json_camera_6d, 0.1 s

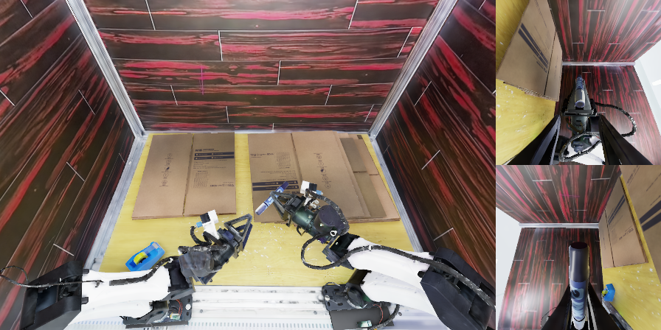R 80 96 752, -75 -52 41, 1 61 79, 18. L 0 167 700, 66 -59 46, 0 -62 -79, 54. Camera 874, -1 -61 -79
{"right": {"position": [0.080, 0.096, 0.752], "rotation": [0.663, -0.596, 0.452, 0.008, 0.610, 0.793], "gripper": 0.018}, "left": {"position": [0.000, 0.167, 0.700], "rotation": [-0.751, -0.519, 0.409, -0.004, -0.615, -0.788], "gripper": 0.054}}

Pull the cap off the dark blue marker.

{"right": {"position": [0.080, 0.096, 0.752], "rotation": [0.663, -0.596, 0.452, 0.008, 0.610, 0.793], "gripper": 0.000}, "left": {"position": [0.007, 0.161, 0.701], "rotation": [-0.747, -0.525, 0.408, -0.002, -0.612, -0.791], "gripper": 0.055}}
